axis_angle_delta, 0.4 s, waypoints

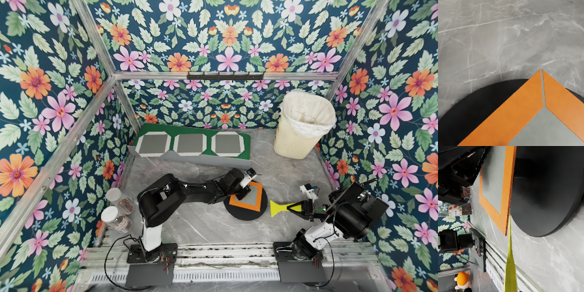R 141 -277 123, 26 88 -40, 0 -41 -91, 7. L 268 -115 89, 41 -68 -60, -86 -51 0, 0. Camera -146 42 898, 64 -2 -77, -2 -100 1

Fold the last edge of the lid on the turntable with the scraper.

right position: 1.7 -4.4 0.0; rotation: 0.63 0.78 0.00 3.1; gripper: 0.0
left position: 0.5 -1.1 3.2; rotation: -0.88 -0.48 0.03 4.7
